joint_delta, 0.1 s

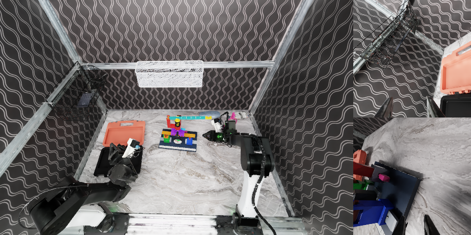R joints -2 121 70 1 -47 11, 479 -198 48, 45 72 -53, 28 -68 -68, 23. L joints -37 80 13 81 -72 70, 295 284 220, 81 59 8, 38 -42 -83, 43. Camera -82 -44 870, 66 4 -75, 3 -100 -3

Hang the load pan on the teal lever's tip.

R474437420641592459508 L500500500500500500501
